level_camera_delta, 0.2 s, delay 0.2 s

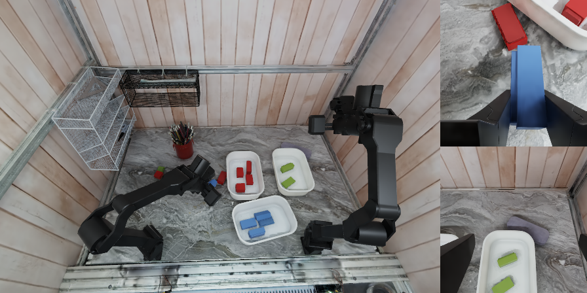R 372 498 514, -3 67 74, 100 0 3, 86. L -55 781 426, 33 86 39, 70 6 -71, 19. Camera 875, 0 77 64, 100 0 0

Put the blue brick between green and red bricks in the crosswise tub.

R500500500 L588466416495541524481
